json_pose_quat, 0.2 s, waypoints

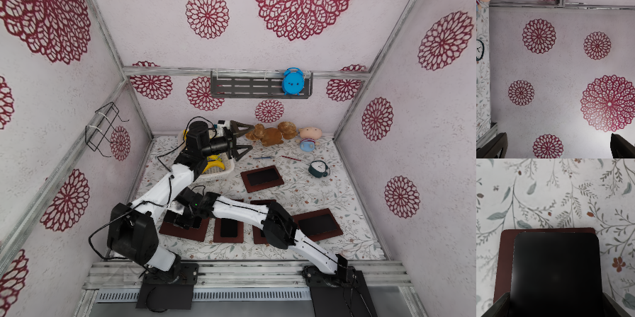R 211 305 59, 12 61 -78, 99 -17 2, 73. L 361 24 388, 34 -94 0, 2 1 100, 91. Camera -135 67 876, 64 -1 -77, 1 -100 2
{"right": {"position": [0.211, 0.305, 0.059], "rotation": [0.208, -0.719, -0.612, -0.257], "gripper": 0.073}, "left": {"position": [0.361, 0.024, 0.388], "rotation": [0.697, 0.696, 0.131, 0.113], "gripper": 0.091}}

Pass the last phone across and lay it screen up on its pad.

{"right": {"position": [0.208, 0.304, 0.037], "rotation": [0.199, -0.723, -0.618, -0.237], "gripper": 0.032}, "left": {"gripper": 0.092}}
